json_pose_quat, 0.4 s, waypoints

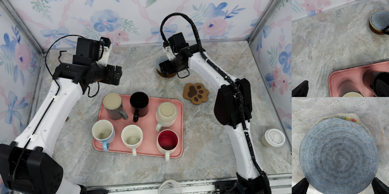R 550 -99 52, 39 14 -91, 36 -93 1, 92. L 437 177 222, 59 -21 -78, -34 -94 0, 93. Camera -1 58 834, 46 -3 -89, -7 -100 0
{"right": {"position": [0.550, -0.099, 0.052], "rotation": [0.035, -0.961, -0.178, -0.208], "gripper": 0.092}, "left": {"position": [0.437, 0.177, 0.222], "rotation": [0.057, 0.930, -0.164, 0.325], "gripper": 0.093}}

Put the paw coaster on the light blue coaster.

{"right": {"position": [0.537, -0.104, 0.057], "gripper": 0.093}, "left": {"position": [0.437, 0.176, 0.222], "rotation": [0.056, 0.930, -0.163, 0.325]}}
